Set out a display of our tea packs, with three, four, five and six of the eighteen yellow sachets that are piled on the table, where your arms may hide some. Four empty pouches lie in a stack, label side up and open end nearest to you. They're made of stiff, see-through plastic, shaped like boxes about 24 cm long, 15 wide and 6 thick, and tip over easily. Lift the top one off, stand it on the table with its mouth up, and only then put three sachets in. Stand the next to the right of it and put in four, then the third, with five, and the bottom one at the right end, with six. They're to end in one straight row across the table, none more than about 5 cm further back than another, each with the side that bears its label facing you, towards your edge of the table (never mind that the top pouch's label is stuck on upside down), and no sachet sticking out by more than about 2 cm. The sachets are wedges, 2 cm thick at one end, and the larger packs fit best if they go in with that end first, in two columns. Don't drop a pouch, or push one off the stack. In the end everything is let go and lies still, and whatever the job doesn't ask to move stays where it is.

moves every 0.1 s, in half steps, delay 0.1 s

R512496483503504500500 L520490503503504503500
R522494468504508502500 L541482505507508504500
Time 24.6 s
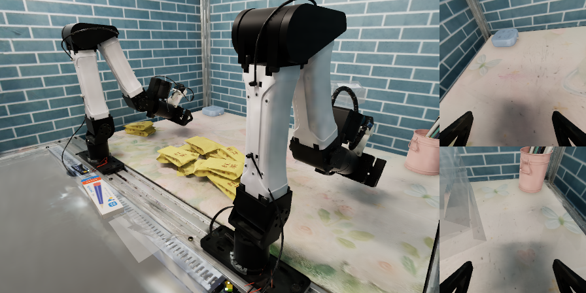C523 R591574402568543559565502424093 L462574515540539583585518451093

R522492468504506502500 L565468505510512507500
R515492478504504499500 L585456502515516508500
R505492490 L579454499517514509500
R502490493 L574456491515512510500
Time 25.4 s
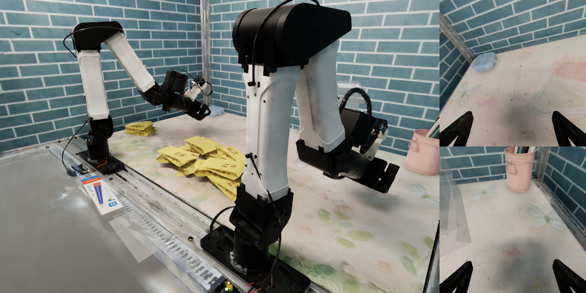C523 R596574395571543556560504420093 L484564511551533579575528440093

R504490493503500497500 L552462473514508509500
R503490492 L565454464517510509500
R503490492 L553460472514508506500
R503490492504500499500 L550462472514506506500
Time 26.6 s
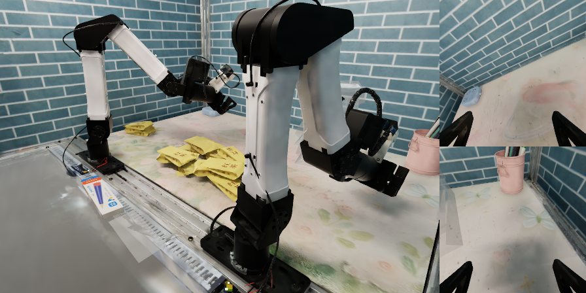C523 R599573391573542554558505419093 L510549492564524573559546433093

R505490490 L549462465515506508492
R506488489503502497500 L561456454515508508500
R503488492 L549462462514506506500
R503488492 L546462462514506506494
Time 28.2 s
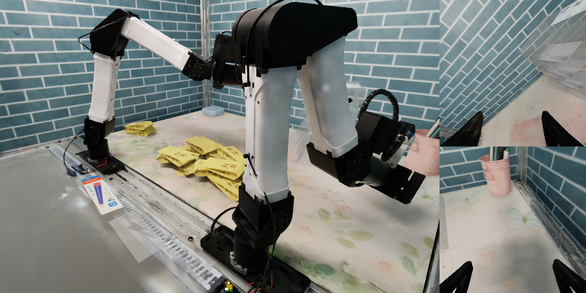C523 R603572384576541551553508415093 L542526461579513560538567436069

R504486493 L540464449514508506495
R507484490 L548456441515510505500
R507484493504500496500 L540460449511508503500
R506484495 L540464449514508503494
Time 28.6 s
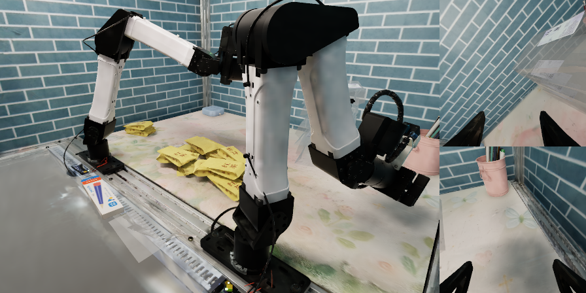C523 R603572382576541551552508415093 L548522454582511557534571438065

R504484496 L542468449515508505494
R506484495 L551464438517510506500
R506482497 L541472447514510506500
R504482499504500496500 L545476449517510506495
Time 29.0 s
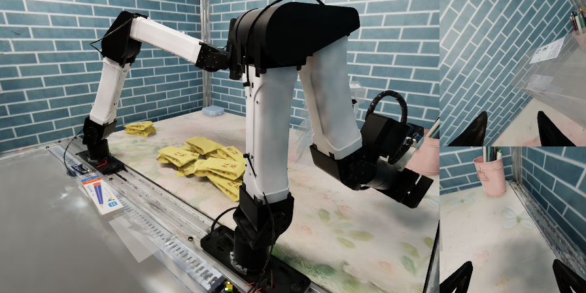C523 R604572380576540550551509415093 L556516444585508552529575441059

R506482497504500496500 L552482451518510508495
R506482495504500496500 L567484440521512508500
R506482495504500496500 L552492448518512508500
R507482496504500496500 L554504449520512509500
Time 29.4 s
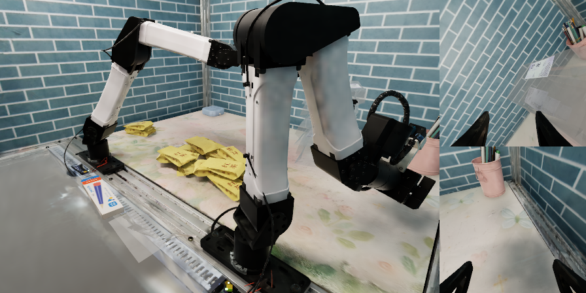C523 R605572380577540550551509414093 L563513438587506549525580445055

R506482497504500496500 L561510451522512509500
R506482495504500496500 L574510447524514508500
R507482496504500496500 L558514451521514508500
R507480496504500496500 L550522445524514511500
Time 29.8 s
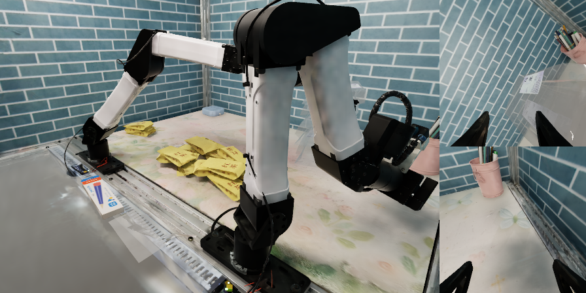C523 R605571378577540549550510414093 L573514431589504546520585452055

R507480496504500496500 L541518442522514509500
R507480496504500496500 L541512439521514505500
R506482497504500496500 L534516443520514506500
R506482500504498496500 L525516457517512506500
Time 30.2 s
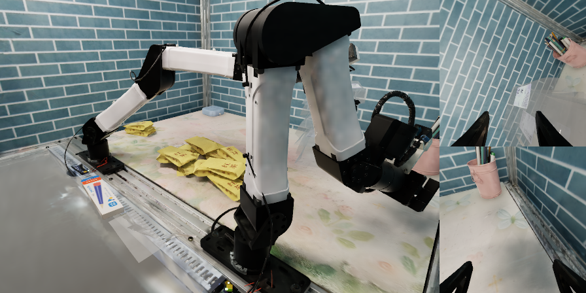C523 R606571377578540549549510413093 L580517423592503540514591461055

R506482500504498496500 L517510462513508505500
R506482497504500496500 L509502466510508502500
R507482499503500494500 L505496465508506500500
R507480499503500494500 L502500465507506502500
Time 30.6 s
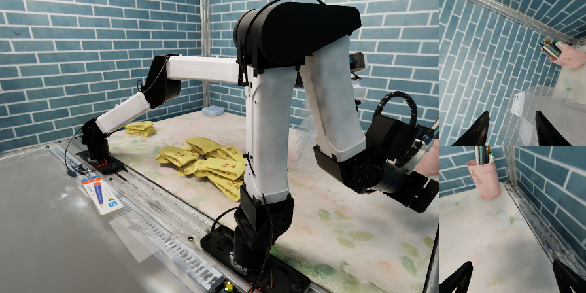C523 R606571377578540549549510413093 L582519420593503538511593465055

R507480499503500494500 L505500468506506500500
R507480499503500494500 L504502472506506500500
R507480499503500494500 L505504473506504500500
R507480499503500494500 L505504476504504502500
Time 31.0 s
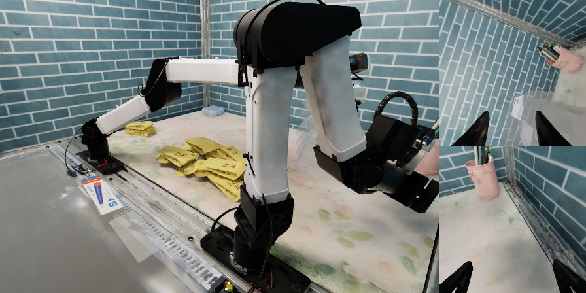C523 R606571376578540548548510413093 L582518416593502536510594467055

R506482500504498496500 L505504479
R504486502 L502510484
R504490502 L500510489
R504492502 L502508490
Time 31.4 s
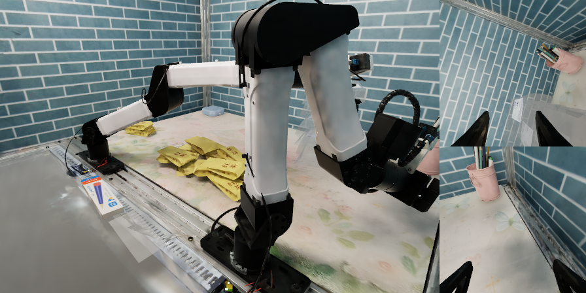C523 R606569376578538549549511414093 L583518414594502535510594468055

R504494502 L500504492
L500500492
L500500492
L500500494
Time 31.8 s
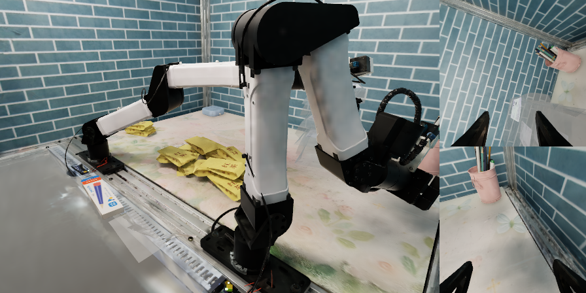C523 R607569376578537550549511414093 L583519414594503535509594468055

L502500496
hold
hold
hold
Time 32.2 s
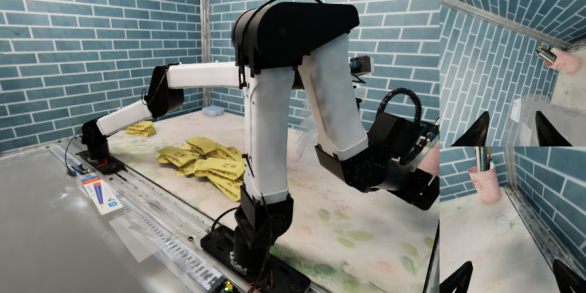C523 R607569376578537550549511414093 L583518413594502534509594468055

hold
hold
hold
L500512506510500502500
